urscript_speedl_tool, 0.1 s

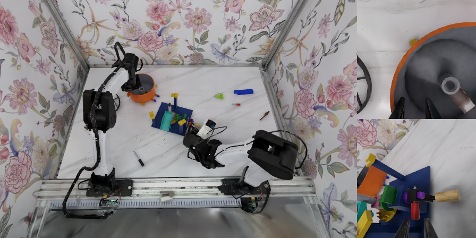R 70 822 421, -15 41 90, 75 64 -17, 18. L -255 819 668, -16 92 34, 93 3 37, 24. Camera 903, 0 87 50, 100 0 0

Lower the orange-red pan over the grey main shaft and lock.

speedl(in_tool([0.000, 0.000, 0.000, 0.00, 0.00, 0.00]), a=5) # right
rq_move(206) # right
speedl(in_tool([0.000, 0.000, 0.000, 0.00, 0.00, 0.00]), a=5) # left
rq_move(187) # left
